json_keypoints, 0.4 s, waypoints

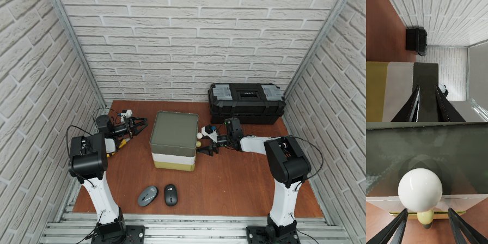R 382 -28 107, 9 93 -36, 99 -10 -2, 72. L 447 243 185, 42 -91 -1, 3 1 100, 30. Camera -122 59 880, 64 0 -77, 1 -100 1
{"right": {"points": [371.0, -139.8, 149.5, 335.7, -23.6, 107.3, 427.5, -32.9, 105.7]}, "left": {"points": [396.7, 351.4, 185.5, 448.1, 242.7, 209.8, 446.5, 242.4, 159.7]}}

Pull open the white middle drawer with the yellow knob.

{"right": {"points": [367.7, -135.6, 150.4, 362.9, -22.3, 107.7, 395.5, -25.9, 107.1]}, "left": {"points": [396.6, 351.3, 185.7, 448.1, 242.7, 209.7, 446.5, 242.4, 159.9]}}
